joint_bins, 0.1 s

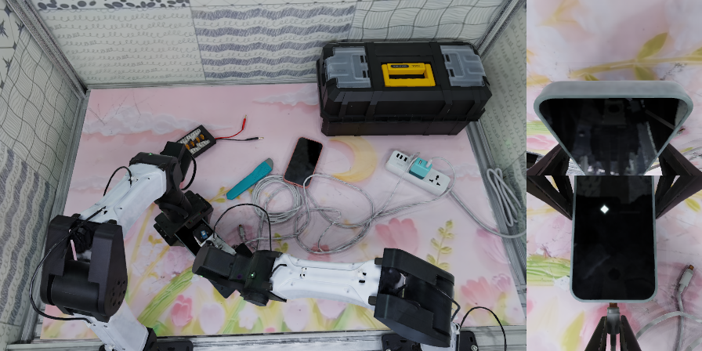R joints 71 115 78 -24 15 24, 191 136 58, 38 36 -85, 68 -73 -1, 9. L joints -13 104 69 -63 11 -54, 271 208 54, -19 -18 -96, 67 -74 0, 74. Camera -18 42 921, 44 0 -90, -3 -100 -1

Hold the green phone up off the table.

127 128 128 133 129 127 0 127 128 127 124 131 128 168
